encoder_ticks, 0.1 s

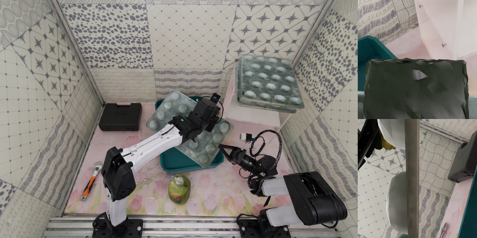R joints 9 83 11 84 -48 77, 280 -136 206, 55 83 13, 36 -10 -93, 4. L joints -51 108 104 -28 -20 -1, 396 -79 288, 76 -40 -51, -54 -83 -15, 51. Camera -119 55 884, 64 0 -77, 0 -100 0
2150,2997,2170,3006,1500,2925,4,1472,3281,3227,1734,1822,2039,51

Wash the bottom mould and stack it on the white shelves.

2152,2986,2171,3019,1507,2918,0,1534,3255,3196,1743,1871,2088,47
